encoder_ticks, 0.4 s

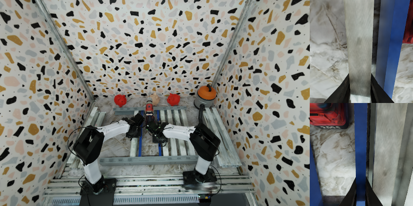R joints 47 99 60 -41 11 50, 249 -83 47, 26 0 -96, -6 -100 -1, 16. L joints -40 106 69 -43 -12 -35, 303 98 45, 25 4 -97, -5 -100 -6, 35. Camera -144 -22 891, 67 -5 -74, -9 -100 -1
2583,3174,2733,1581,2173,2614,16,1599,3258,2833,1561,1917,1649,35

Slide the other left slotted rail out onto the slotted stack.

2578,3188,2722,1530,2191,2612,0,1619,3260,2807,1513,1884,1668,0
